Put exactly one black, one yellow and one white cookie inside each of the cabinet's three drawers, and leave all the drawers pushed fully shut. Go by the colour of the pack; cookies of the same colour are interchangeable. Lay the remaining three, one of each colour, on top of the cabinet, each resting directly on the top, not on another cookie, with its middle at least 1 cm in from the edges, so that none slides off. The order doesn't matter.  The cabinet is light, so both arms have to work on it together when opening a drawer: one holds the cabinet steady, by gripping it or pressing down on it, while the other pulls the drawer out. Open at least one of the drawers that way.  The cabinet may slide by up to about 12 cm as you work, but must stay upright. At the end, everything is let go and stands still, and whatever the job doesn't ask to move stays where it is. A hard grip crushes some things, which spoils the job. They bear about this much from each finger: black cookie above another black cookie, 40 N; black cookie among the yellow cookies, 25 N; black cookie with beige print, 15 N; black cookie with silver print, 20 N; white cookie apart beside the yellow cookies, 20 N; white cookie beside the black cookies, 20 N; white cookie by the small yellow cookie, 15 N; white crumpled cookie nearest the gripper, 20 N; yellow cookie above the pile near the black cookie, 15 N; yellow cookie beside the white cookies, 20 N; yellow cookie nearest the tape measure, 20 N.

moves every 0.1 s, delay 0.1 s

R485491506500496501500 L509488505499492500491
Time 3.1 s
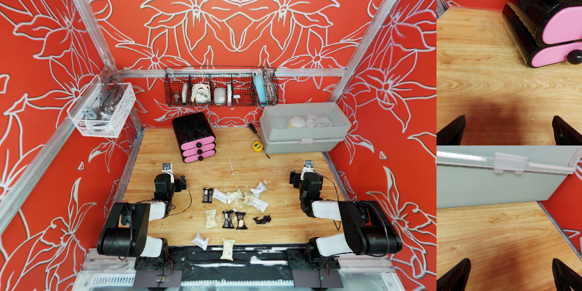C550 R605699371536539585593480470093 L442706370498551586600495505090

R469483511501492502500 L518475510499483500491
R447472521501486504490 L538458517498478500482
R434464527502483505490 L545448521498474501487
R427463529501481506488 L547451518494473502481
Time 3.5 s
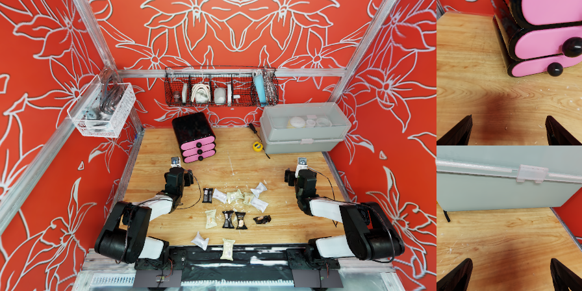C550 R591692376523538589597482483084 L458693377493550586599493512071

R425467527499480505493 L544462513490473503488
R424470526498479505490 L533479506487477506487
R423473527498478505493 L525487501487482507492
R421478527497477505490 L507497495490488508500
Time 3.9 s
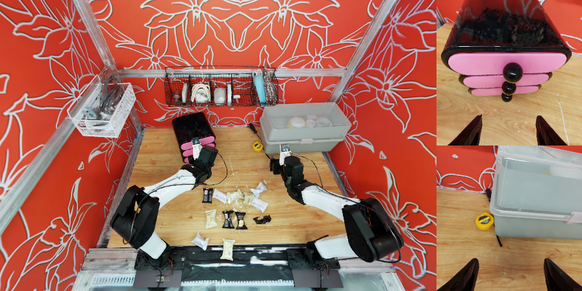C550 R566679386500536593599487505071 L479678386482555582596491527052

R419479527497476504493 L498502494493493507500
R417479527498475504489 L490506493495495506500
R416479526499474504492 L492503497498497505500
R415481525499474504489 L494500500499497504500
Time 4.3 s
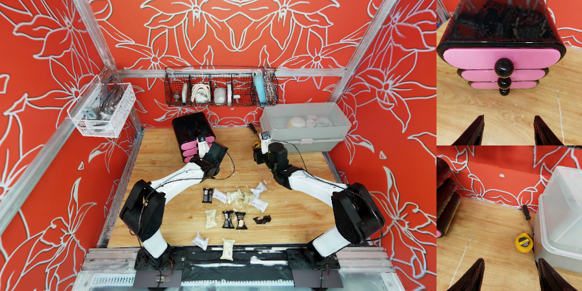C550 R538670397472535589594493532056 L480679384478559578595496530052

R414483525499473504493 L495499501500497503500
R413485525500472503489 L495499501500497503500
R413487523500471503493 L495499501500497503500
R415490522500472502490 L495499501500497503500
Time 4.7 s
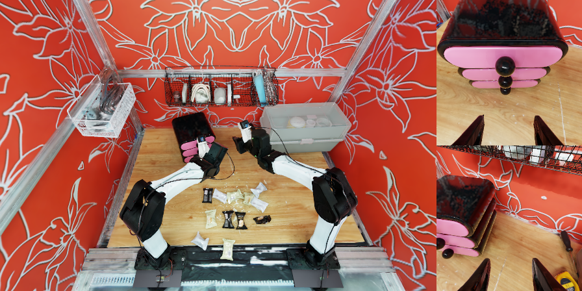C550 R515665407451532581585496553045 L480679384477559578595497531052

R417493520499472502493 L496499501501498503500
R424499516498474501491 L497499501
R432505512496476500494 L498499500
R446506510497481499494
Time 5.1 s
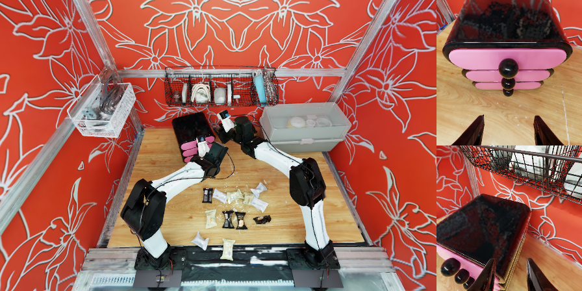C550 R491661416431528567570498572034 L479679384474558577595499533052

R456504511498486499500
R473506505498491499500
R485508499498495498500
R493512495497497498500
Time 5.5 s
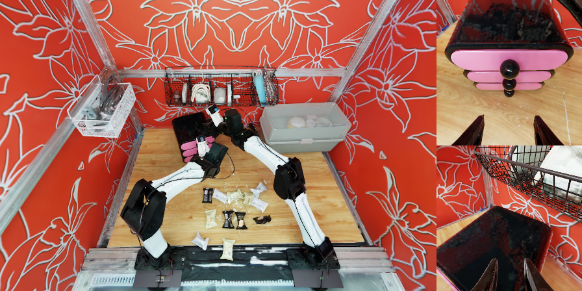C550 R481660420425527560562499578031 L479679384474557577594499533052

R494509496498497498500
R494507496499497499500
R495507497
R495505498
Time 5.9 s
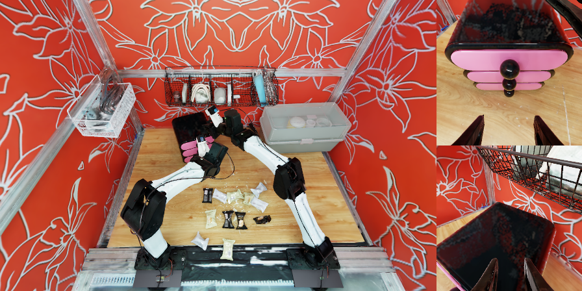C550 R481661419424528559561499579031 L479679384474557578594499533052

R496505499
R497503499
hold
R501497500
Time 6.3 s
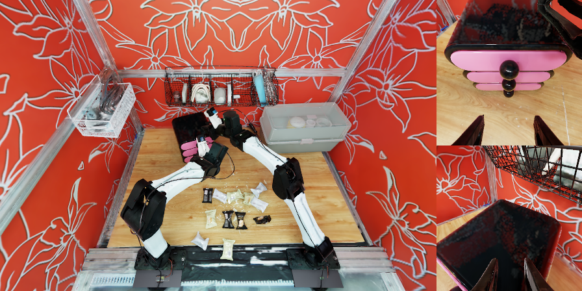C550 R479663419424529557560499580031 L479678385474557578594498533052

R501496501
R501496501
R501496501
R501497501
hold
R501498501
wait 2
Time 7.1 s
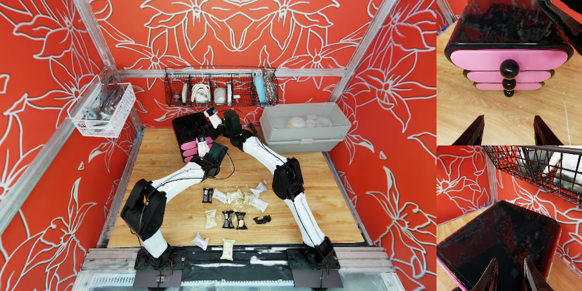C550 R479662419423529557560499580031 L479679384474557578594499533052

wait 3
R500502501501501501500 L498501517501500499500
R500503501502501501500 L495503533502501498500
R500508502 L491506543501501499500
R500513502 L490503546
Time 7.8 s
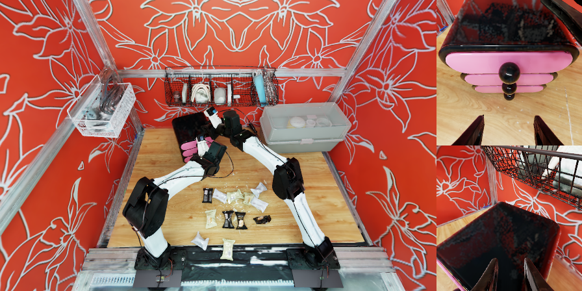C550 R479662419423528558560499580031 L476682390472558577594500534052

R500518501500501500500 L492496539502501498500
R501522500499501499500 L494492532502500498500
R501519499 L498491522
R501513500 L501493514
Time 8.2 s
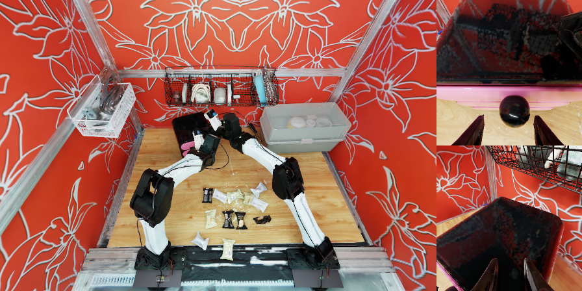C550 R479668419424529557560499580031 L473683400471558576594500535052

R501505500 L503495508
R501502501 L503495506
R501503500 L503495506
R501504500 L503495506
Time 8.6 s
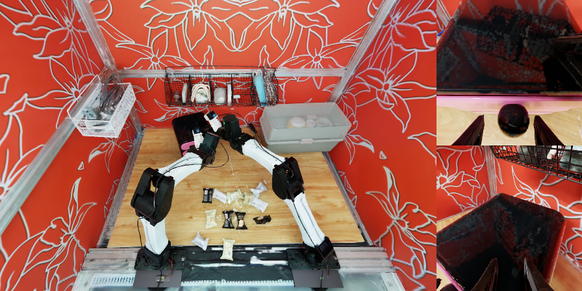C550 R479668419423529557560499580031 L473683400472558576594500535052

R501504500 L502496506
R501502500 L501498504
R501503499 L499499502
R501503499
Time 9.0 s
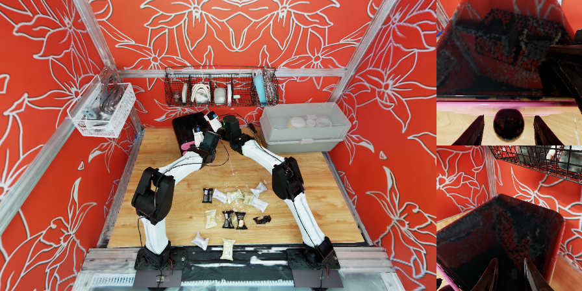C550 R479668419424528558560499580031 L473682401472558577594499534052

R501503498
R500503498
R500503498
R501512498497500498500 L500499502500500500495
R501522498496500497500 L499499503500500500495
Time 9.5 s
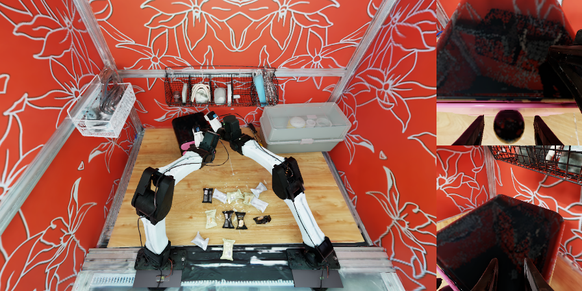C550 R479668419424527558560499580031 L473682402473558577594499534049

R503540495491500494500 L499500503500500500492
R505558493485500491500 L499501501500500500492
R505557493485500490500 L499502500500500500492
R504556494485500490500 L499501500500500500492
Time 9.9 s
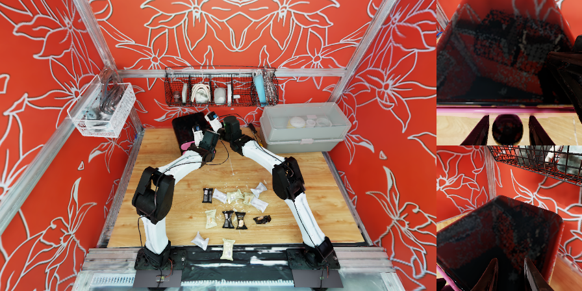C550 R479668419423526559560498580031 L473681403473558577594498534038

R504555494485500490500 L499501499500500500492
R504555494485500490500 L499502499500500500492
R504555494485500491500 L500501499500500500492
R504556494485500490500 L501501499500500500492
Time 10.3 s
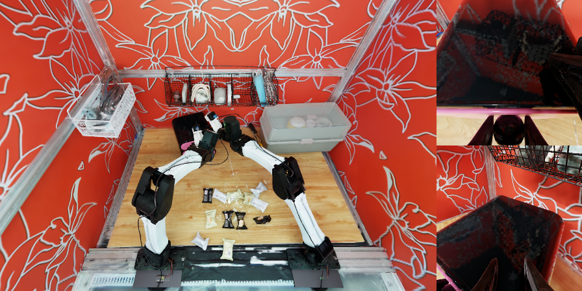C550 R479668419423526559560498580031 L473681403473558577594498534031

R504555494486500491500 L501501499500500500495
R504555494486500491500 L501501499500500500495
R506568491482500488500 L504496486501499499506
R509582489478501485500 L508490472503498498500
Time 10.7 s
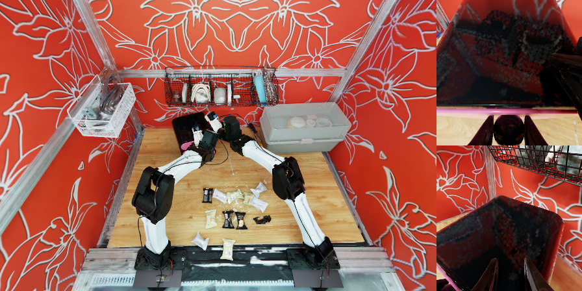C550 R479668419423526559560498580031 L473681402473557577594498534031

R508580489478501486500 L511491455503497498500
R508579489479500486500 L515492443503496497500
R508578489479500486500 L516493439502496497500
R508579489479500486500 L516495439502495497500
